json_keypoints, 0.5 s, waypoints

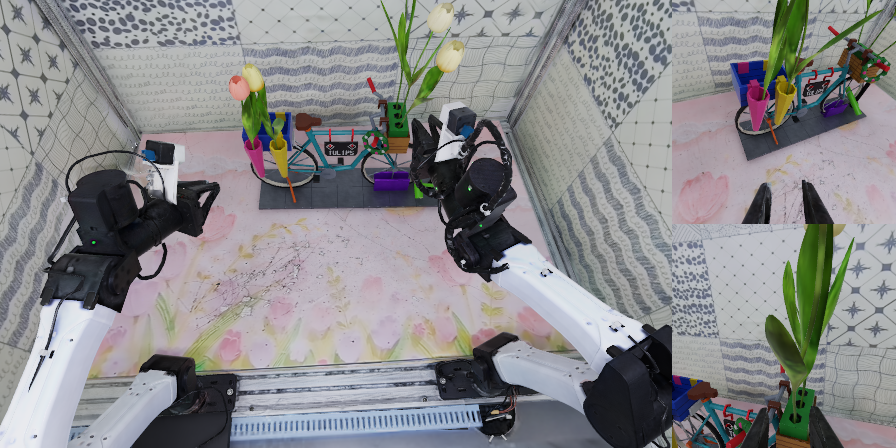R 370 -175 369, 96 23 13, 24 -97 -3, 22. L 288 208 320, 80 -47 -38, -44 -88 16, 18. Camera -117 2 858, 51 -2 -86, -5 -100 -1
{"right": {"points": [254.9, -202.8, 353.4, 365.4, -154.3, 370.2, 375.5, -195.2, 368.8]}, "left": {"points": [192.8, 264.3, 365.9, 280.0, 191.3, 323.1, 296.8, 224.9, 316.9]}}

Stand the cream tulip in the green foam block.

{"right": {"points": [207.3, -244.3, 350.3, 320.5, -196.0, 351.4, 330.2, -249.8, 347.6]}, "left": {"points": [192.5, 263.7, 364.8, 279.7, 190.2, 322.5, 296.9, 224.6, 316.3]}}
